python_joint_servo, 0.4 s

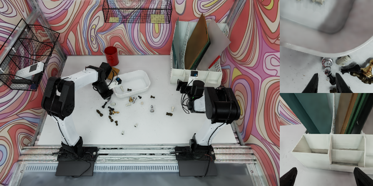R joints -3 97 25 53 -7 5, 413 -306 96, 94 6 -32, 2 -99 -11, 90. L joints -20 106 73 -53 3 32, 326 176 59, 5 -7 -100, -78 -63 1, 31. Camera -196 -28 879, 56 1 -83, 0 -100 -1
right.servo_j([-0.054, 1.701, 0.439, 0.930, -0.125, 0.081])
right.gripper.move(0.090)
left.servo_j([-0.352, 1.845, 1.280, -0.924, 0.045, 0.556])
left.gripper.move(0.031)

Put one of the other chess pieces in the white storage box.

left.servo_j([-0.355, 1.879, 1.228, -0.848, 0.039, 0.554])
left.gripper.move(0.032)
